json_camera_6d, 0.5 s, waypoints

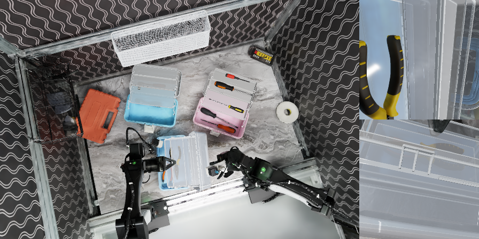R 143 201 1043, -74 12 66, -19 -98 -4, 0. L -35 202 1080, 87 -2 49, 47 -19 -86, 18. Camera 1246, 0 -17 -98
{"right": {"position": [0.143, 0.201, 1.043], "rotation": [-0.646, 0.156, -0.748, -0.191, -0.981, -0.039], "gripper": 0.000}, "left": {"position": [-0.035, 0.202, 1.080], "rotation": [-0.110, -0.982, 0.157, 0.474, -0.190, -0.860], "gripper": 0.018}}

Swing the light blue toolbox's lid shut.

{"right": {"position": [0.118, 0.189, 1.022], "rotation": [-0.668, 0.140, -0.731, -0.127, -0.989, -0.074], "gripper": 0.000}, "left": {"position": [-0.043, 0.208, 1.081], "rotation": [-0.096, -0.980, 0.177, 0.468, -0.201, -0.860], "gripper": 0.014}}
